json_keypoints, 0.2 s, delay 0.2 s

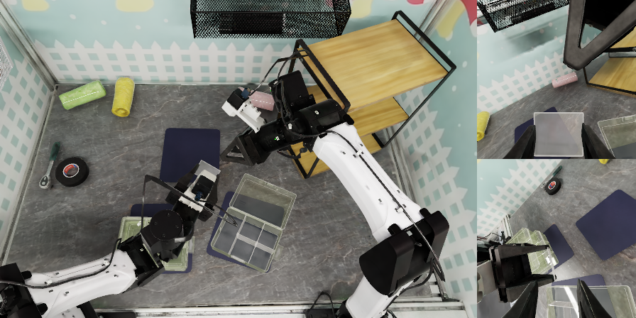R 340 -18 256, 1 78 -62, 75 -42 -51, 40. L 308 40 202, 92 -39 -8, -39 -86 -31, 47. Camera -5 -3 863, 47 -5 -88, -2 -100 4
{"right": {"points": [338.1, -111.3, 330.5, 317.4, -5.0, 270.8, 362.1, -30.1, 240.5]}, "left": {"points": [197.9, 86.5, 211.8, 294.7, 10.8, 191.3, 321.3, 68.9, 212.2]}}

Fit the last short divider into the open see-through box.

{"right": {"points": [335.6, -109.4, 335.7, 314.2, -2.5, 277.3, 359.6, -26.9, 246.7]}, "left": {"points": [191.2, 76.3, 216.8, 286.8, -2.6, 211.3, 311.8, 51.9, 233.3]}}
